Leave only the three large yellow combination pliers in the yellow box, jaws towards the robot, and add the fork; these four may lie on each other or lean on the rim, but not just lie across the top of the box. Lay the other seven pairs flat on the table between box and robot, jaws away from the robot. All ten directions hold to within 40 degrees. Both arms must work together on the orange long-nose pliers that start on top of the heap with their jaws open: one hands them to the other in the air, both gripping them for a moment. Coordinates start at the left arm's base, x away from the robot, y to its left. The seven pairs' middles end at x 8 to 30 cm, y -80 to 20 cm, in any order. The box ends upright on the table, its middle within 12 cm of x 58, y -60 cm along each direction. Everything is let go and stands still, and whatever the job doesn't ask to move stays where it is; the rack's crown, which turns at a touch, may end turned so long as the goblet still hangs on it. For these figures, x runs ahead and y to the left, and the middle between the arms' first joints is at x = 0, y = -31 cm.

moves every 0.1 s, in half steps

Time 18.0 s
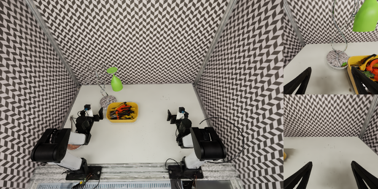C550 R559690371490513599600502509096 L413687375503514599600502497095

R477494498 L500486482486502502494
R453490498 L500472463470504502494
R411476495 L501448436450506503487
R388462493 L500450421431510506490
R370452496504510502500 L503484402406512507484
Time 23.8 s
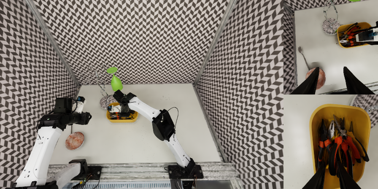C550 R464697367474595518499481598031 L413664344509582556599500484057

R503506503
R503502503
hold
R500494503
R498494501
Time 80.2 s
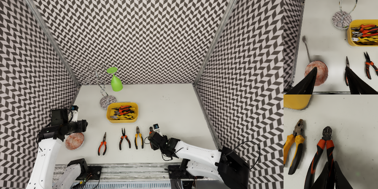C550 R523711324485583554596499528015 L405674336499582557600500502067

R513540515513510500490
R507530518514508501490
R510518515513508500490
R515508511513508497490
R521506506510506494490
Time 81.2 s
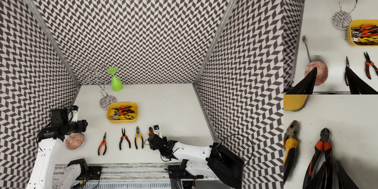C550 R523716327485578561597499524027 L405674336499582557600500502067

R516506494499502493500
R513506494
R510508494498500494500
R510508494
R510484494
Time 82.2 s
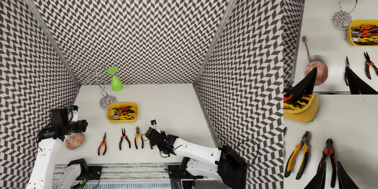C550 R519701331488578561594490531027 L405674336499582557600500502067

R426440564496444443500
R423440566497438442500
R418442568499434443500
R420448569499434440500
R422460569499434440500
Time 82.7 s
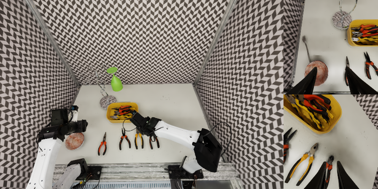C550 R502689346495581558570461560027 L405674336499582557600500502067

R422470569498434439500
R424480568498434439500
R424486571498434439500
R424496571498434439500
R424502571496434437500
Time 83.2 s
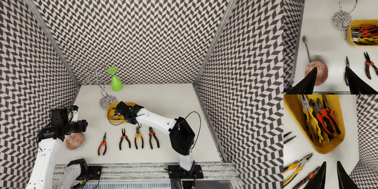C550 R485684361502581558525443578027 L405674336499582557600500502067

R425508570498436439505
R427512568498436439505
R443514554496446446500
R456514541495454454500
R480514520494470468500
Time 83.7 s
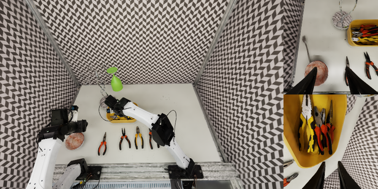C550 R471685373508579561482441579032 L405674336499582557600500502067

R492512507493480480500
R500514500492488488500
R494512502495492494500
R493512504496494498500
R491512505497496500500
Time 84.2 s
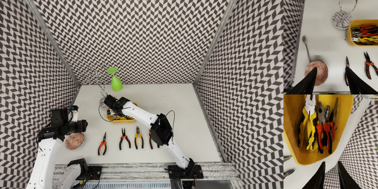C550 R472685373510579560474444578032 L405674336499582557600500502067

R490512503
R490510503
R493508501
R497502500
hold
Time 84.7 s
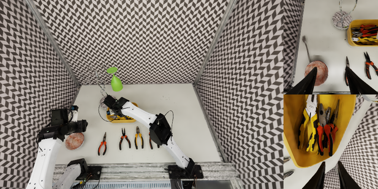C550 R471686374510580560472445579032 L405674336499582557600500502067

hold
hold
hold
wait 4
R501516510505492493500
R501534520507486486500
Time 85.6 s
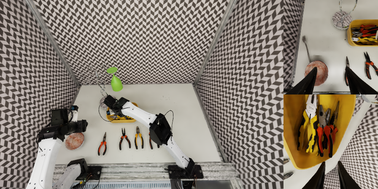C550 R470687374509580560473445579032 L405674336499582557600500502067

R499546527508484482500
R496538535511486485500
R490536538512490490500
R490548535508494491500
R492554531503498492500
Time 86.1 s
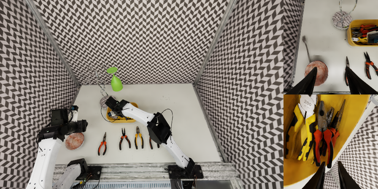C550 R469695379508577563463444574032 L405674336499582557600500502067

R492554528502498493500
R494532521503500495500
R493510516
R494496511
R495496507
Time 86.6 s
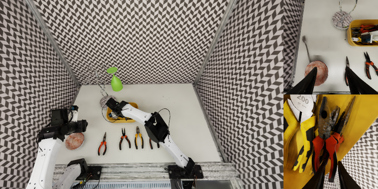C550 R468700382510577563461445574032 L405674336499582557600500502067

R497500505
R498502504
R498502504
R500504503
hold
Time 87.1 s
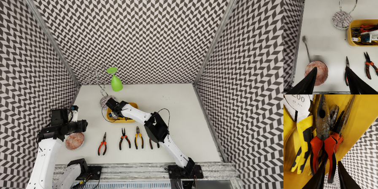C550 R468701382511576564461444573032 L405674336499582557600500502067

hold
hold
R500498500500500500468
R500498500500500500468
R502502496499498498485
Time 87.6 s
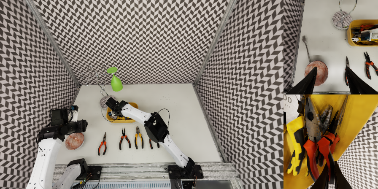C550 R468699384510575566463442572014 L405674336499582557600500502067

R508510491495498497487
R506508492495498497487
R506510492495498497487
R505486490495498497490
R505462490495498497490
R506430492
R505400493496500501490
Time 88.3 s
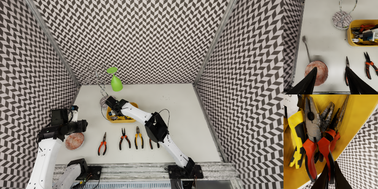C550 R469696383512577563460446574013 L405674336499582557600500502067

R502404496488508523490
R500420497478518542490
R503444495469524556490
R506454495464530563490
R502460487460530566490
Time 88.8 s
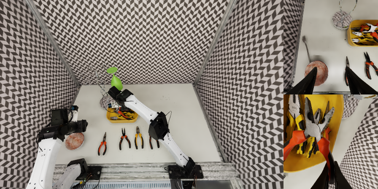C550 R472685383500587550479451585014 L405674336499582557600500502067

R492452481461528571490
R485438476463528577490
R482420476465528582490
R482398476467530584490
R481380487469534587490
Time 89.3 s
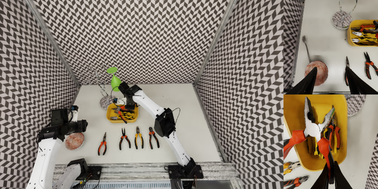C550 R476688378480595522509479597013 L405674336499582557600500502067

R484380490471534586490
R488394484467532584490
R490402477464530581490
R486400478466528580490
R480398486476524573490
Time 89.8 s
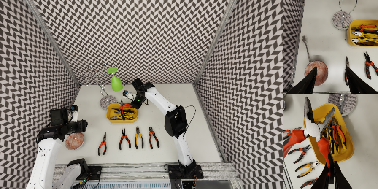C550 R483684373454589505536514592013 L405674336499582557600500502067

R475398490484518567490
R468400496496510554490
R463404503505504543490
R463410506512500535490
R470414505513498531490
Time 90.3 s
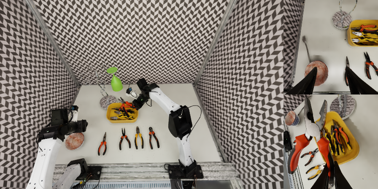C550 R483682372442581501540528587013 L405674336499582557600500502067

R473416505513498528490
R474418504515498527490
R478426505515498524490
R483442504513498518490
R488472505506498510490
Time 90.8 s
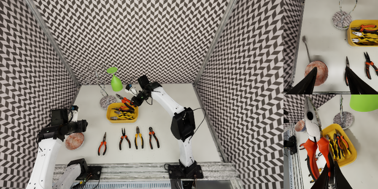C550 R480672372434574505537527589013 L405674336499582557600500502067

R494500505
R498512504
R500514506
R500514506
R500514506
R500514506
R500514506
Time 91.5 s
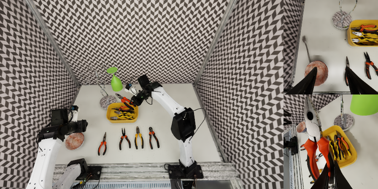C550 R479670372432573506536527589013 L405674336499582557600500502067

R501510504
R500504503
hold
hold
hold
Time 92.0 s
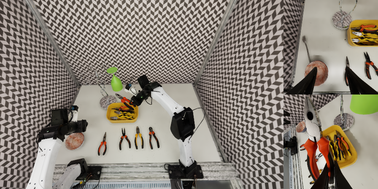C550 R479671372432573505536527589013 L405674336499582557600500502067

hold
hold
hold
hold
R518508487499506496490
R533516477496514493490
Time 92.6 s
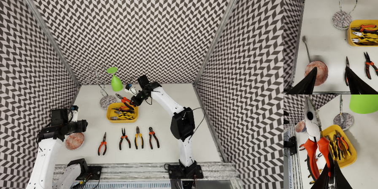C550 R480673372433574505538527589013 L405674336499582557600500502067

R565530450491526487490
R590522433490538482490
R614514418493550480490
R627512417495558478490
R637526417493564474490
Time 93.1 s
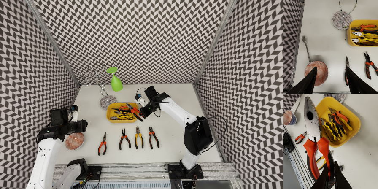C550 R499682354448585511561529574013 L405674336499582557600500502067

R640542417489566472490
R644554416487568469490
R646558412485570468490
R649558406484570466490
R651560399483570465490
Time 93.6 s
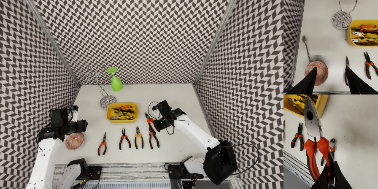C550 R525691336470593519589520541013 L405674336499582557600500502067

R645568402482568463490
R639574404479566463490
R605588428482548470490
R575600449489530478490
R545594472495514485490
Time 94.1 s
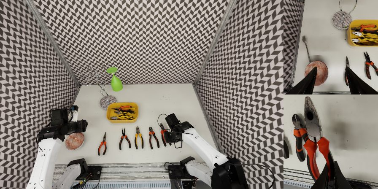C550 R544706320490599514599508511013 L405674336499582557600500502067

R525580492503508492490
R515560508506504495490
R512552511507504496490
R512536505506504495490
R513524500503502495490
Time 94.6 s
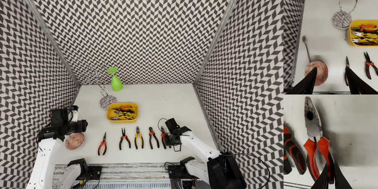C550 R545715321490598516599509509013 L405674336499582557600500502067

R513514497502502493490
R515514493499502493490
R516514488498502491514
R518514487498502491514
R516512488496502493512
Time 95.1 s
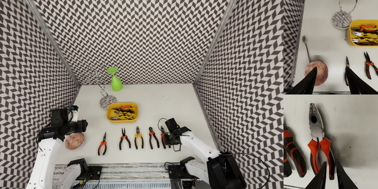C550 R545716322490598518599508509026 L405674336499582557600500502067

R515512484495502494500
R511508485495502494500
R508506488496502495500
R508506488496500495500
R508506488
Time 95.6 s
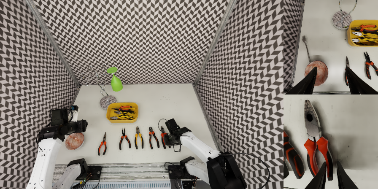C550 R546716322492598518599507508026 L405674336499582557600500502067

R509482489
R509456489
R488428508498492501500
R464406531505486506500
R421408565509470511500
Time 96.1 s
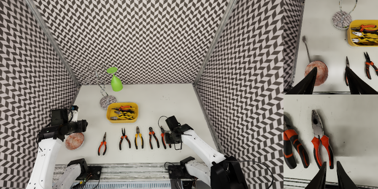C550 R545707323493598518599505510026 L405674336499582557600500502067

R390422581509458513500
R367434593509448516500
R356434603511446519500
R347430610518442524500
R340432614521440527500
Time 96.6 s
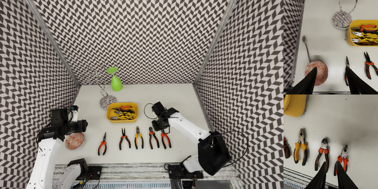C550 R522697342483597518592509539026 L405674336499582557600500502067

R338444613519438526500
R334452611518436527500
R333460612519434528500
R333468609519432528500
R333474607519432528505
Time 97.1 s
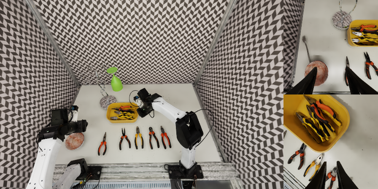C550 R494692365467593518572513569027 L405674336499582557600500502067

R334480601518432527505
R352486582515436524500
R370490564511442522500
R407490535506454516500
R428490517503462513500
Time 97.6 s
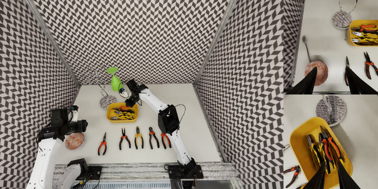C550 R472692384454587515548511587030 L405674336499582557600500502067

R456492495498472510500
R468494488497480508500
R477496483497486508500
R477496488497488508500
R474496491498490510500
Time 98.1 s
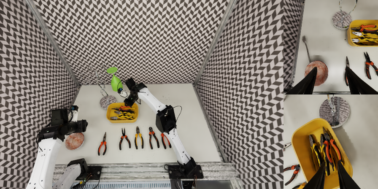C550 R469692384452587511542511590030 L405674336499582557600500502067

R474496491498490510500
R478496493499492508500
R482496497501494507500
R489496502502496506500
R494496505
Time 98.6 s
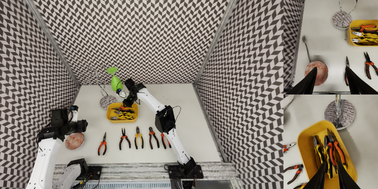C550 R467691383449586508537514592030 L405674336499582557600500502067

R498496507
R500498506
R501500504
R503500503
R504502502
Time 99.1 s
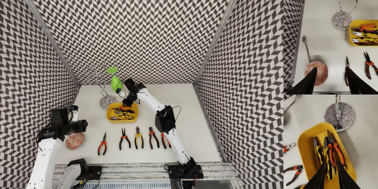C550 R466691383448585509537513592030 L405674336499582557600500502067

R504502502
R504502502
R504502499
R504502499
R503502497
R503502497
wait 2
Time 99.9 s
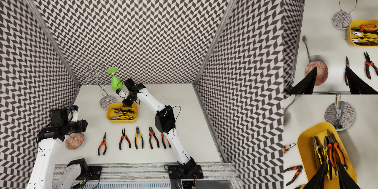C550 R466692383448585508537514592030 L405674336499582557600500502067

hold
hold
R496518498
R493538495
R489550494
R482534500505502503500
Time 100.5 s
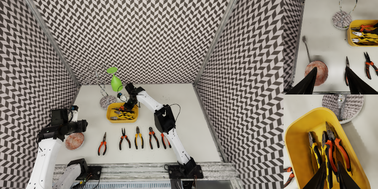C550 R467703381451587504537517591030 L405674336499582557600500502067

R472514508511502506500
R469506510512502508500
R475514508511502506500
R480520507507502505500
R485508507507504505500
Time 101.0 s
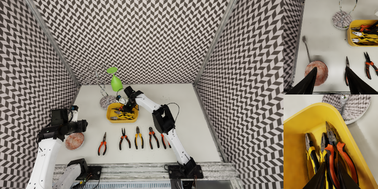C550 R464708381448585506536515592030 L405674336499582557600500502067

R490506506504504502500
R494504505
R498504504
R498504504
R498504504
R498504504
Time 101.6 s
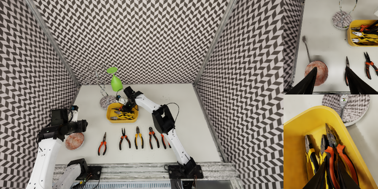C550 R463708381448585508537514592030 L405674336499582557600500502067

R500504503
R501504502
hold
hold
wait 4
R500502500502500499469
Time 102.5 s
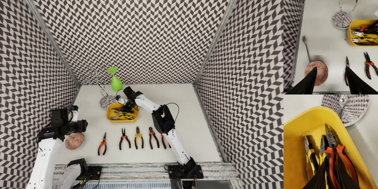C550 R462708382448585508537514592023 L405674336499582557600500502067

R500504500502500499469
R504506502500500497485
R504506502499502498485
R504504502499502498485
R504482502
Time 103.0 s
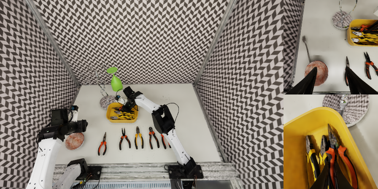C550 R462708382447585508536514592015 L405674336499582557600500502067

R504458502
R504424502
R498394501
R494376500510508512490
R496372498521516521490
